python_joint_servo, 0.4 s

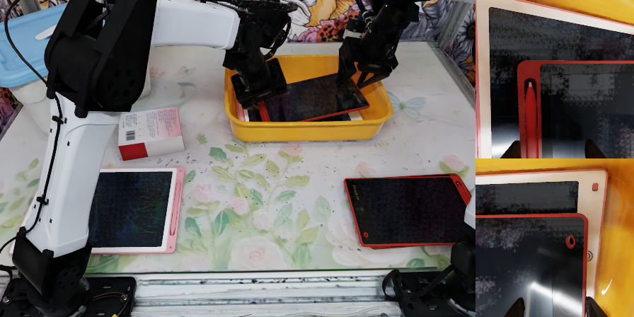R joints 7 120 101 -61 -12 5, 432 -210 90, 15 23 -96, 8 -97 -22, 50. L joints -38 127 100 -37 3 -49, 410 -29 58, 32 -31 -90, 11 -93 36, 51. Camera -196 42 547, 67 0 -75, -1 -100 -1
right.servo_j([0.119, 2.092, 1.761, -1.063, -0.217, 0.086])
right.gripper.move(0.050)
left.servo_j([-0.658, 2.209, 1.742, -0.643, 0.047, -0.859])
left.gripper.move(0.051)

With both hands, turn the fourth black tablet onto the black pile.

right.servo_j([0.095, 2.026, 1.855, -1.203, -0.250, 0.083])
left.servo_j([-0.676, 2.199, 1.742, -0.450, 0.185, -0.858])
left.gripper.move(0.050)
